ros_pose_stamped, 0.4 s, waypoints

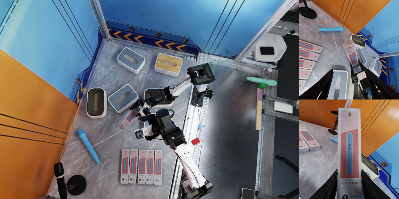R 397 -49 156, 75 64 -17, 62 -60 51, 48. L 324 42 294, 79 -5 -62, 32 -83 47, 76. Camera 250 190 1299, 6 -28 -96, -98 -20 0
right_pose: {position: {x: 0.3970, y: -0.0487, z: 0.1560}, orientation: {x: -0.621, y: -0.446, z: -0.642, w: 0.052}}
right_gripper: {position: 0.0481}
left_pose: {position: {x: 0.3240, y: 0.0420, z: 0.2937}, orientation: {x: 0.862, y: 0.254, z: 0.412, w: 0.149}}
left_gripper: {position: 0.0758}

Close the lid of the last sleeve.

right_pose: {position: {x: 0.4218, y: -0.0454, z: 0.1650}, orientation: {x: -0.646, y: -0.365, z: -0.670, w: -0.006}}
right_gripper: {position: 0.0368}
left_pose: {position: {x: 0.3956, y: 0.0299, z: 0.2898}, orientation: {x: 0.798, y: 0.345, z: 0.485, w: 0.095}}
left_gripper: {position: 0.0756}
